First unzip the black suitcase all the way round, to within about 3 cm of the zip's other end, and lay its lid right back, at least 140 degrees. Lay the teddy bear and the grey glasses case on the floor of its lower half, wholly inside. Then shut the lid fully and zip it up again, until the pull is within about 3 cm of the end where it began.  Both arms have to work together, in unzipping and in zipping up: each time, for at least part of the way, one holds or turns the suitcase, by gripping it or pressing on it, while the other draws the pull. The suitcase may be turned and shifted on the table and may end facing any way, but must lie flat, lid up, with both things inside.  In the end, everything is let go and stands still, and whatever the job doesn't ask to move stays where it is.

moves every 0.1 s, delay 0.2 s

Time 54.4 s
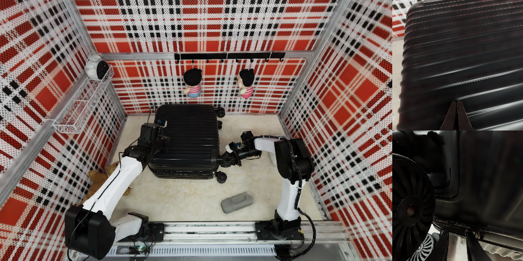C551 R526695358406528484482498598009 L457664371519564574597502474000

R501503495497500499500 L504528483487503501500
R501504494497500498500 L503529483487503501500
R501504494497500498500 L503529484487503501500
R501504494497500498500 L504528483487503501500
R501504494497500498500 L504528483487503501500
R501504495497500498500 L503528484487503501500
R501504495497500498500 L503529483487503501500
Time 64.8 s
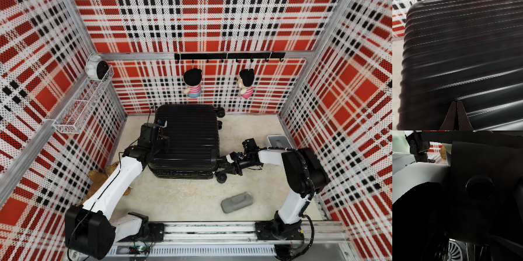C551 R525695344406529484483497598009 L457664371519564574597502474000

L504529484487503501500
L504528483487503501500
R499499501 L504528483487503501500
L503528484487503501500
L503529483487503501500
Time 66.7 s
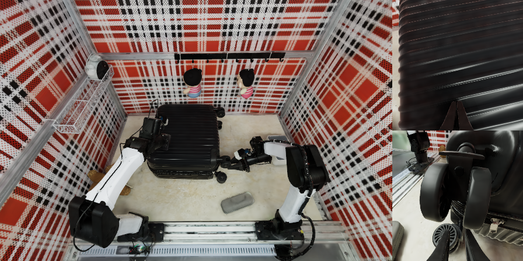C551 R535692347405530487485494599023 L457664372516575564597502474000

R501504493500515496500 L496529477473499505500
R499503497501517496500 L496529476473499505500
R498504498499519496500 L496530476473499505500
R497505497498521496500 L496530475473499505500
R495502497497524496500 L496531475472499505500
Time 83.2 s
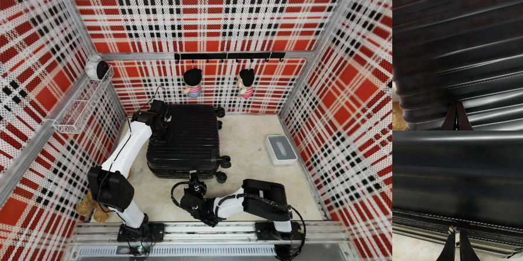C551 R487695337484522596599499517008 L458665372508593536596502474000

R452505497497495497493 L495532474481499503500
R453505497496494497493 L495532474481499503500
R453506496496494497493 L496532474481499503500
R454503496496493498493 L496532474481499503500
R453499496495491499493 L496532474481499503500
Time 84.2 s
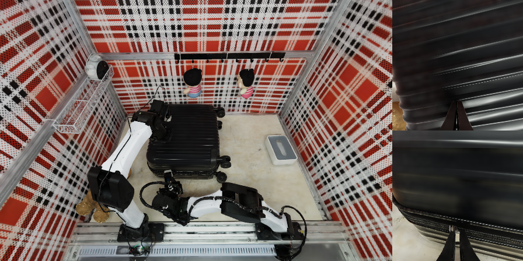C551 R461695338481520596598499519008 L458665372508593536596502474000

R464497493504486500493 L495532474481499503500
R466500494501486498493 L496532474481499503500
R469501495499486497493 L496532474481499503500
R471503496497487495493 L496532474481499503500
R474503496497488495493 L495532474481499503500
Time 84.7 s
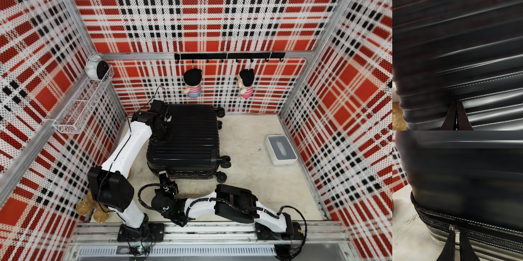C551 R455695339476516596597499524008 L458665372508593536596502474000

R474501497497491496493 L495532474481499503500
R478501497498492496493 L496532474481499503500
R482501497498493497493 L496532474481499503500
R486502497499493497493 L495532474481499503500
R487502497499493497493 L495532474481499503500
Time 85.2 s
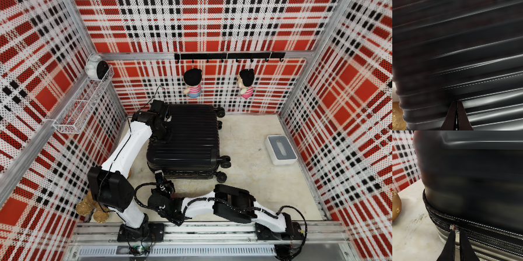C551 R451695339473517595596499527008 L458665372508593536596502474000

R500500500500500500493 L496532474481499503500
L496532474481499503500
L495532474481499503500
L496532474481499503500
L496532474481499503500
L496532474481499503500
L496532474481499503500
L496532474481499503500
L495532474481499503500
L496532474481499503500
L496532474481499503500
L496532474481499503500
L496525479486498502500
L497519483491498501500
L498513488496498500500
L499507492500497498500
L500496496506497497500
L501484499512498496500
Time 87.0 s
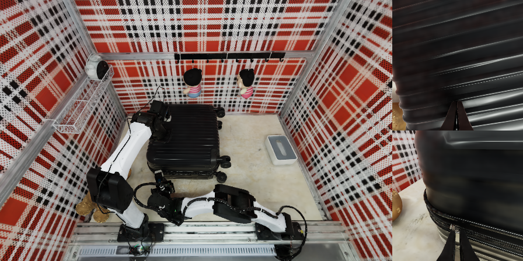C551 R451695339473517595596499527008 L458664372508592538597502474000

L497473500518500494500
L493463502523503493500
L487459505526504492500
L483459508526506493500
L483464508524508494500
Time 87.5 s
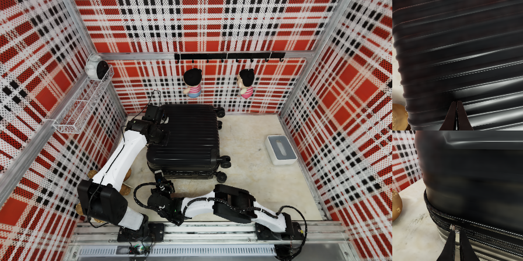C551 R451695339473517595596499528008 L454661369513586549597500475000

L484468508523509495500
L483473507523509495500
L481475505524509495500
L479475504525509496500
L479474505525510497500
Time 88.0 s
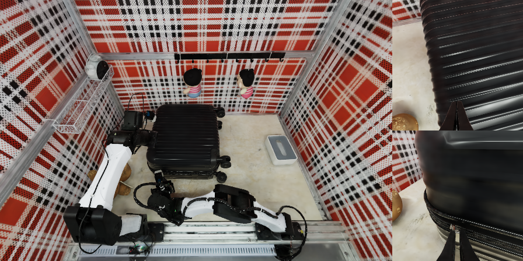C551 R451695339473517595596499528008 L443657368520576562596498472000

L476479505527510497500
L473485504529509498500
L475489502528509499500
L480492502529509500500
L483494503531509501500
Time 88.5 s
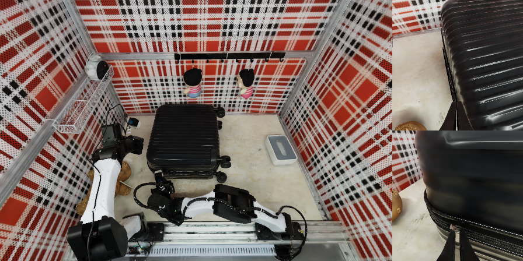C551 R451695339473517595596499528008 L429662365525562574596496471000

L487494503528508502500
L492497502527507502500
L496498502528507503500
L498496501525506504500
L501497501521505503500
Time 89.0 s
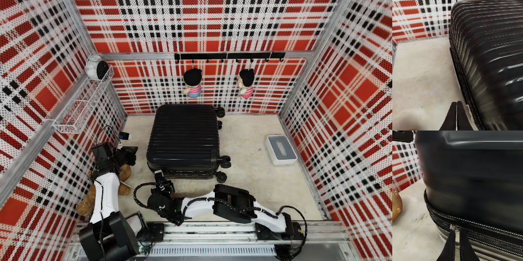C551 R451695339473517595596499528008 L422673363530546583595496468000

L503492504520504503500
L504497502517503502500
L505499501512502501500
L505495502510501501500
L505492503509500501500
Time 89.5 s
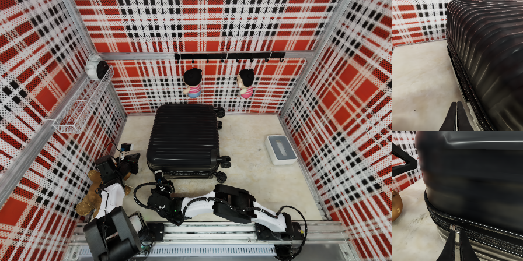C551 R451695339473517595596499528008 L423683360532537587594497466000

L505492503507500501500
L506490503506501502500
L507488504506501502500
L508487504506501502500
L508488503506501502500
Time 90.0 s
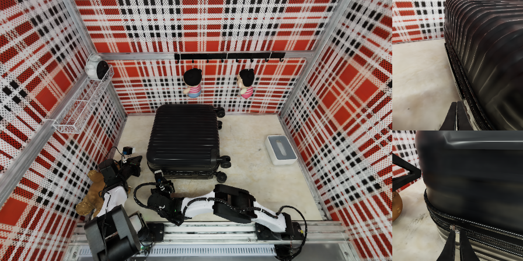C551 R451695339473517595596499528008 L425685359533536587594496466000

L508487502507500503500
L505487502507500503500
L502485503507500503500
L499484505507500503500
L499484505507500503500
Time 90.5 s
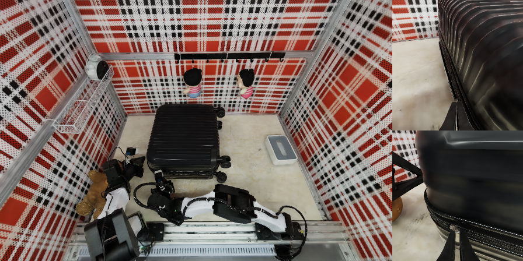C551 R451695339473517595596499528008 L428686359535537586593495464000

L499485505507500503500
L499484505507500503500
L499485504506500502500
L499488503505500502500
L500492503503500501500
L500496502
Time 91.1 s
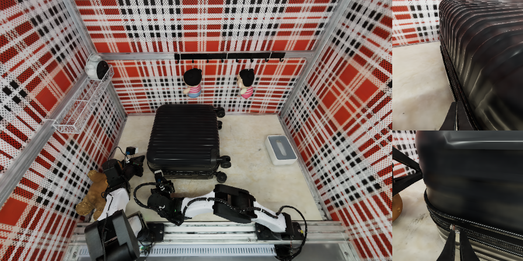C551 R451695339473517595596499528008 L428683359534534588593499465000

L500498501
hold
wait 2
L507498500500501499500
L514497499501502499500
L522495496502508497500
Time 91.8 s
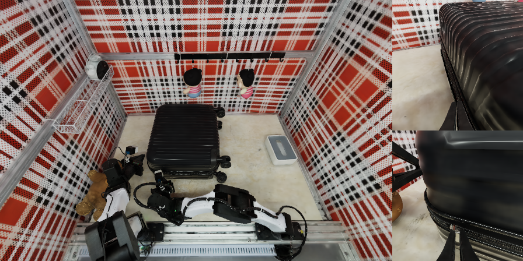C551 R451695339473517595596499528008 L428682360534532588593499464000

L526494493503512496500
R502501499 L524498491501513495500
R503502499499501500493 L525500490501513495500
R508502497498501499493 L528500488501513495500
R513503496497501498493 L531500486501512495500
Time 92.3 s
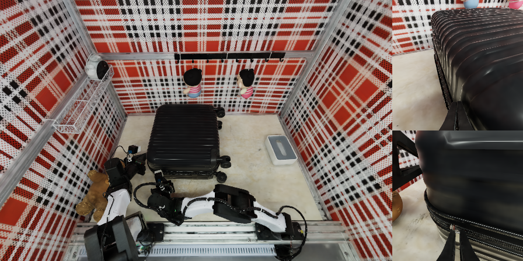C551 R451695339473518595596499528008 L433680360538530587592499460000

R518503494496502498493 L535499483501513496500
R522504493496502497493 L539499481501515496500
R524503492496503497493 L541499481501517495500
R524503493496504497493 L543499481501517495500
R526502493497504497493 L544497482502517495500
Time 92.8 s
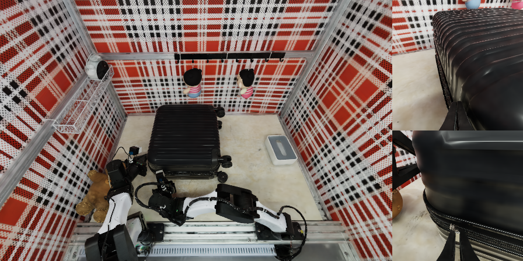C551 R453695338472521594596499529008 L434679358535530589593500463000

R527502492497503498493 L545496482502517495500
R528502492498503498493 L547494482503517494500
R528502492498502498493 L547493482503516494500
R528501492498502498493 L546491483504515495500
R528501492498502498493 L545489484504515495500
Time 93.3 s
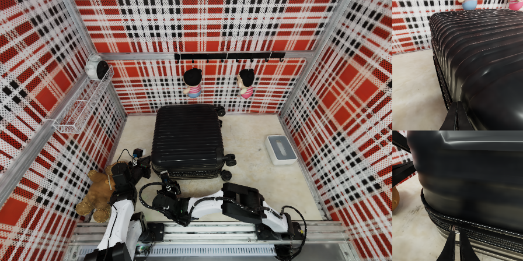C551 R459695336472525593596499530008 L440679355534529590594500465000

R527500493499501499493 L543487486505512495500
R527499493499500499493 L540485487506509494500
R528499493500499499493 L539483488508506493500
R528499493500499499493 L537481489509504493500
R527498494500498500493 L535478491510503492500
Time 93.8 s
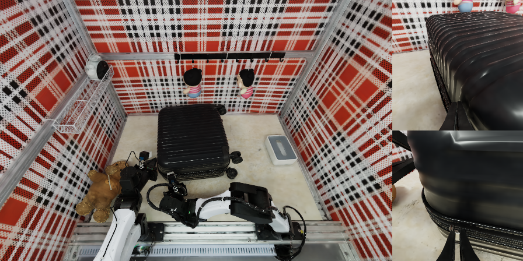C551 R467695333470527591595499532008 L447678351531527591595499468000

R527498494500498500493 L534475492511502492500
R527498494501497500493 L534475492511501490500
R526498495501497500493 L533475493511499489500
R526497496501497500493 L533476493511499487500
R526497496501497500493 L534474493512499485500
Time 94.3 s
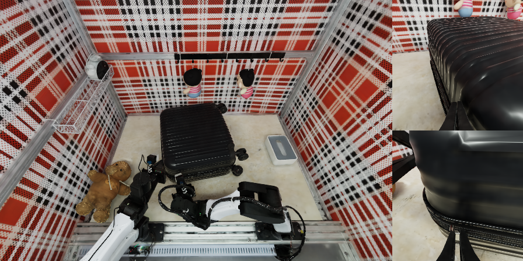C551 R475695331465528589593499537008 L456677347524523594597497476000

R526497497501496500493 L536476494510500485500
R527497497501496500493 L537478493508501485500
R526497497501496501493 L538481494505502485500
R527497497501495500493 L539484493503503486500
R527497497501495500493 L541487494500504487500
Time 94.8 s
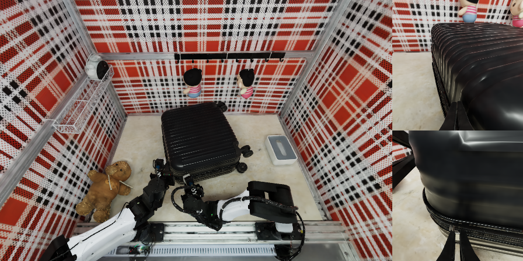C551 R484695330459528587590499543008 L463677345514518597599494487000

R527497497501495500493 L543491493498505488500
R526497497501495501493 L543493494495506488500
R526497497501495501493 L543494494493507489500
R526497497501495501493 L543495494492508489500
R526498496501494500493 L542498494491508490500
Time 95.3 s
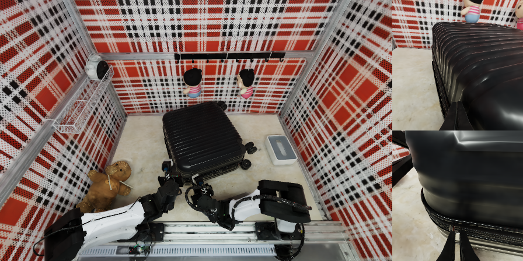C551 R493695330453528584587499549008 L470677343506521598600491496000

R526498496501494500493 L541497495491506490500
R525498496501494500493 L540497495491504490500
R525498496501494500493 L539497496491502490500
R525498497501493500493 L537496497492501489500
R524498497501493501493 L536496498493499489500
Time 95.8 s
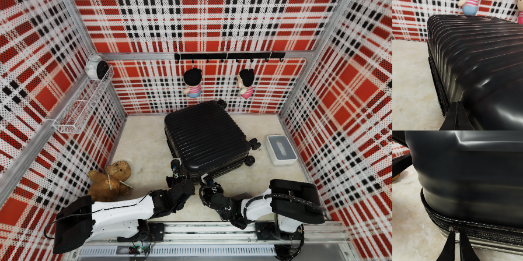C551 R502695329448529580584499555008 L479677341504529596599490499000

R524499497501493501493 L534496498494498489500
R523499497501493500493 L533496499495497490500
R523499497501492500493 L533496500496496490500
R524500498501493500493 L533497500497496492500
R525500498501494500493 L532498500497496494500
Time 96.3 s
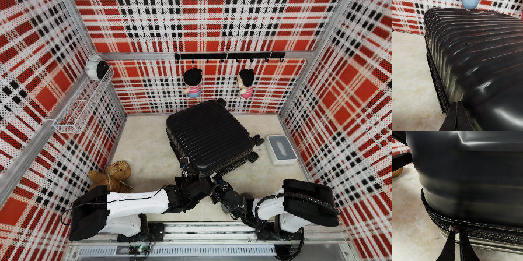C551 R511695330442529576580499560008 L487677340499534594599488505000

R517500497501495500493 L525498500498498494500
R512500497501497500493 L514503499497499498500
R508500498 L504507498496500502500
R508500498501500500493 L500509497495501506500
R507500497 L500510497495502507500
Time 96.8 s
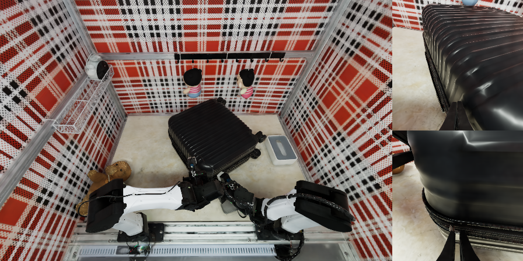C551 R517695330440529574577499563008 L493677339495537593599488510000

R507500497 L497512497495502508500
R508500498 L495514496495502510500
R508501497 L493516496495501511500
R508501497 L491517496495501512500
R507501498 L488517496496501514500
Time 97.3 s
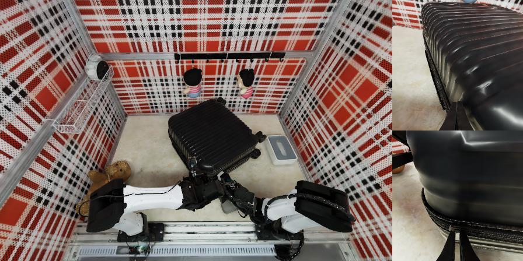C551 R517695331439529574577499564008 L493678339496539592599489509000

R507501498 L489514496497501512500
R507501498 L489513496497500512500
R506501497 L489513497497500511500
R506501498 L490513497497500511500
R506501498 L491511497498501510500
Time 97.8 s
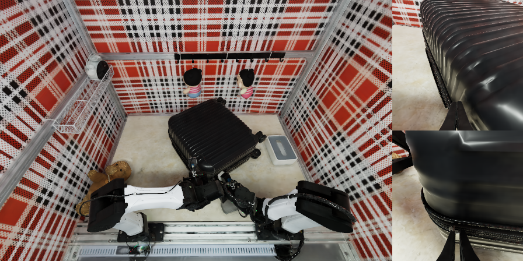C551 R517695331439529574577499564008 L492679339495540591599492509000

R506501498 L491511497498500510500
R506501497 L492510498498500509500
R506501497 L493509498499500507500
R506501498 L495504499500500504500
R506501498 L497501499
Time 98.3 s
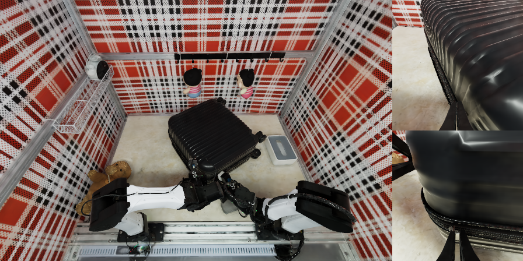C551 R517695331439529574577499564008 L491681338492542590600499509000

R506501497
R506501497
R506501498 L499498501
R506501498 L499498501
R506501497 L499498501
R506501498 L500497501
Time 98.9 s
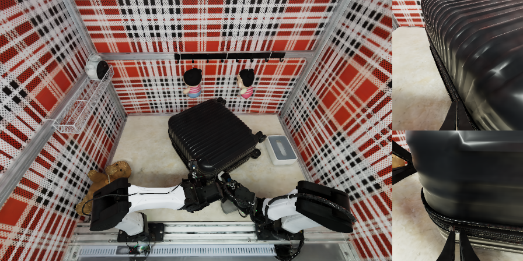C551 R517695331439529574577499564008 L490682338492542590600501509000

R506501498 L500498501
R506501497 L500498501
R506501498
R506501498
R506501497
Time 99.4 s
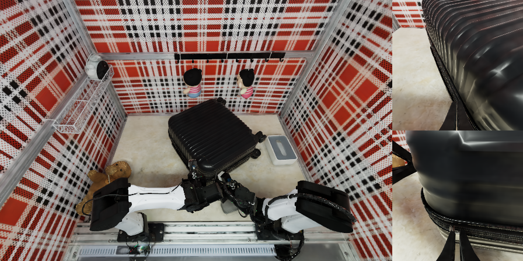C551 R517695331439529574577499564008 L490682338491541591600501509000

R500500498501500501493 L492497495500505500500
R495500499501498501493 L484495489500510501500
R495501500500501500493 L484494491500518500500
R495502500500504500493 L494494495501524498500
R496502501500507499493 L504498500500524498500
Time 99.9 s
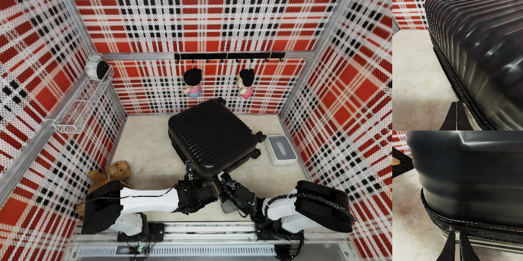C551 R517695331439529574577499564008 L484681336497540592600503503000

R497502501500510499493 L511500504501523499500
R501503503499512499493 L516498505501522498500
R504503505499514499493 L515499504501522498500
R504503505500517498493 L514499505501525496500
R505503505500521498493 L513501505502529496500
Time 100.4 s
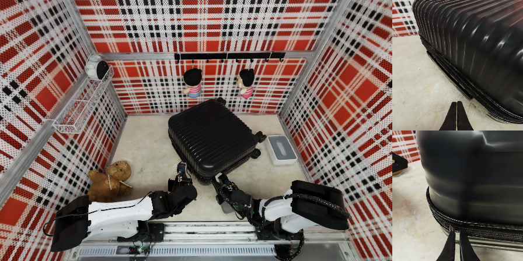C551 R514695329443529577580499560008 L480683336516539591598504481000

R505503505501524498493 L513503506502532496500
R508504505501526498493 L517501505503534495500
R511504505502527498493 L520496504503535494500
R513505505502528498493 L521492502505535493500
R514504504502527497493 L521487501507535492500
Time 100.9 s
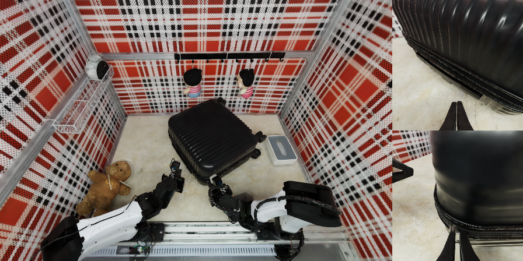C551 R509695328455530584588499548008 L475689342536541584591503459000

R514504503502527497493 L520484500510535492500
R514504503503525497493 L519482500512535492500
R513504503503524497493 L517482499515535491500
R513504502503521497493 L511491501511529492500
R514504502503518497493 L504500503507523493500
